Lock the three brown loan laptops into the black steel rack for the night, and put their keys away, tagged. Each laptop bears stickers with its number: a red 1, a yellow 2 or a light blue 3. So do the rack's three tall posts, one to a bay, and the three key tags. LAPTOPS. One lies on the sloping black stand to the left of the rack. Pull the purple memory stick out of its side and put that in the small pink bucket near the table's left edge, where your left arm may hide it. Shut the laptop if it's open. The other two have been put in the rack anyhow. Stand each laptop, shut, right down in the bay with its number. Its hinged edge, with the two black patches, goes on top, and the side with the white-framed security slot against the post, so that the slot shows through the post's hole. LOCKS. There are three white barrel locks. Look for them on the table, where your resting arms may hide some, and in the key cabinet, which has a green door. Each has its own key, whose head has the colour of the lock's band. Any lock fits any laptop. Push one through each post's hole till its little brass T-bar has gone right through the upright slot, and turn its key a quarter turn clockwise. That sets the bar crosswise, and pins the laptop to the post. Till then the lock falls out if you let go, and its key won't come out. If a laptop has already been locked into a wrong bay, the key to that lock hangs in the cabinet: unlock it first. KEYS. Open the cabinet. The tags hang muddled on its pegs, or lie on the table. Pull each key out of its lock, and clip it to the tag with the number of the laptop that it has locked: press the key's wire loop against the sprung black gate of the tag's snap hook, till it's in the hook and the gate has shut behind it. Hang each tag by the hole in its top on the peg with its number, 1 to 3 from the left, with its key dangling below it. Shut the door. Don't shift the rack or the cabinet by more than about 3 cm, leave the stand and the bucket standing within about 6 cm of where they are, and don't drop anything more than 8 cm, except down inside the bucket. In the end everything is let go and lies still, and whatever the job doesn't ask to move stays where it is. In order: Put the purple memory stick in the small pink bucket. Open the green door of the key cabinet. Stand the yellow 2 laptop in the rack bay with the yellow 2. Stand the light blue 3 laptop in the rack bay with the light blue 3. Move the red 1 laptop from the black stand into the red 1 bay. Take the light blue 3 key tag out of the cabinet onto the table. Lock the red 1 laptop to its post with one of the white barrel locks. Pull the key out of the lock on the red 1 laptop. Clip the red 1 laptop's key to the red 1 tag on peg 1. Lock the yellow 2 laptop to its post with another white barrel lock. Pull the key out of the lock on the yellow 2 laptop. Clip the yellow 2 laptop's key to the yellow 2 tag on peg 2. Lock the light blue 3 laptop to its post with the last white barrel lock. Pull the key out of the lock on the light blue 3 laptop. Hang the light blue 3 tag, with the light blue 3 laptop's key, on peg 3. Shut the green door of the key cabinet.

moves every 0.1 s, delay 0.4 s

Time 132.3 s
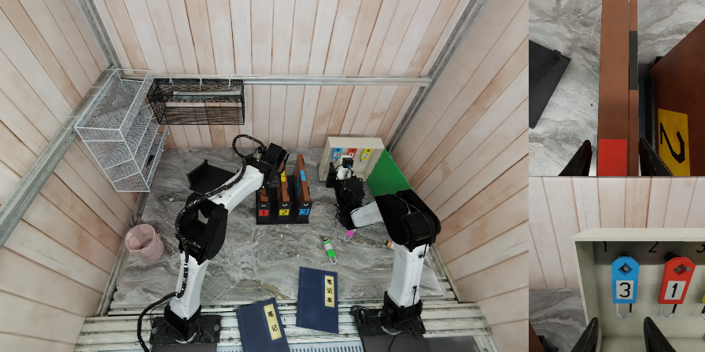C551 R577684409501501600600500499042 L503692391496584554600500508042

R501520522495499498500 L504456488501502497500
R500524521494499498500 L501461488502501497500
R499522516494499498500 L500468491502501497500
R499521513495499498500 L501474493502501497500
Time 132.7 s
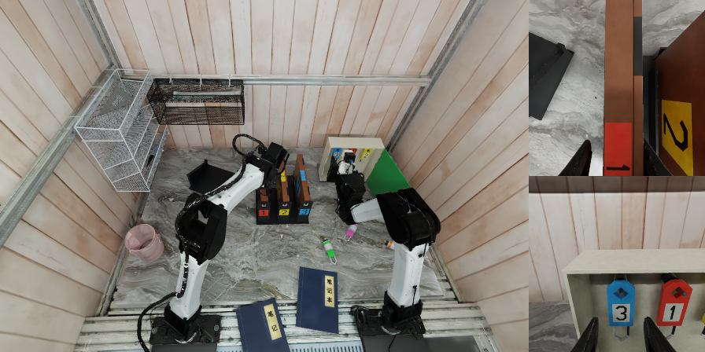C551 R578678414503495600600501497042 L503689389495586551600502507042

R498521509495499498500 L502476495502501497500
R499521507495499498500 L503476496503500497500
R499521506495499498500 L503477497503500496500
R499520506495499499500 L503478497503500496500
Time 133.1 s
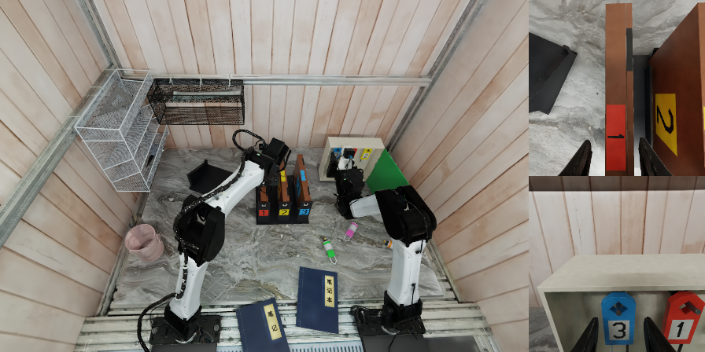C551 R578679418503496600600501497042 L503685387494586550600503506042

R499519506496499499500 L502480498503500497500
R499519506496499499500 L502483499503500497500
R499517505496500499500 L502491499
R499511502497500499500
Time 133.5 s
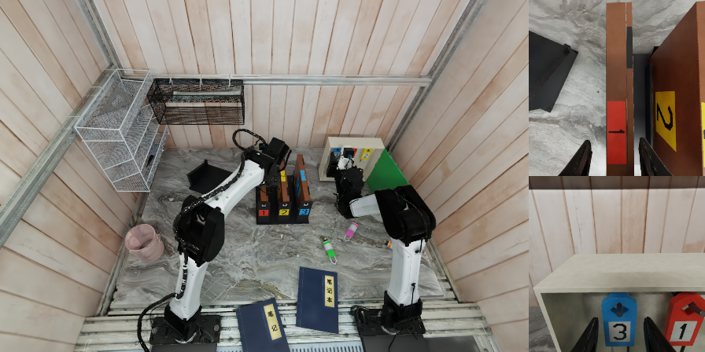C551 R578679418503496600600501497042 L503683386495586550600503506042

R499502501499500499460 L501505500
R500498501501500500460 L500506500
R500497501501500500471 L500506500
R500498500501500500471 L500505500
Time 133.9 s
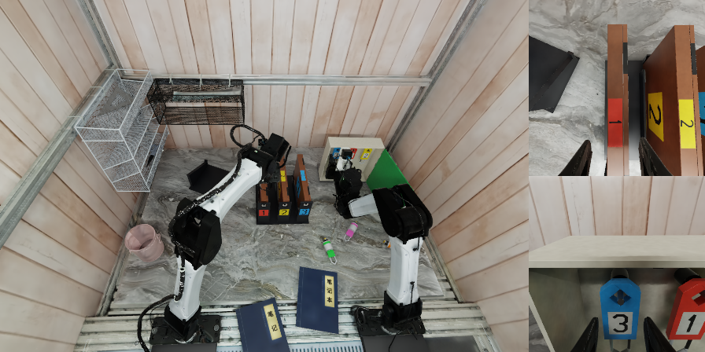C551 R578685419502500600600500498042 L503678386497585553600499506042

R500499500501500500471 L500505500
R500498499 L500505500
R500497499 L500505500
R500495499 L500505500
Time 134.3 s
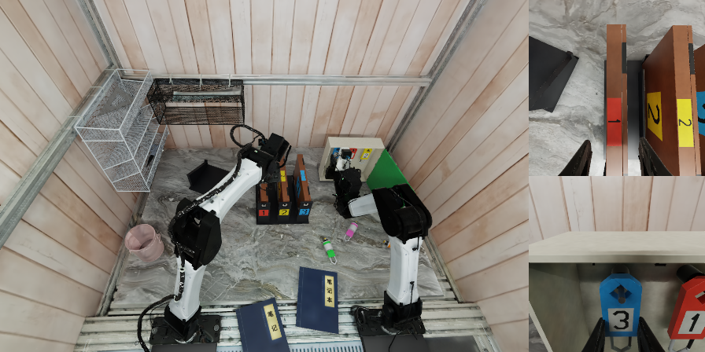C551 R578684420502500600600500498029 L504678386497585553600499506042

R500493499 L500505500
R500492498 L500504501
R500491497 L500503501
R500491492 L500502501
R499491488 L500502501
R499491480
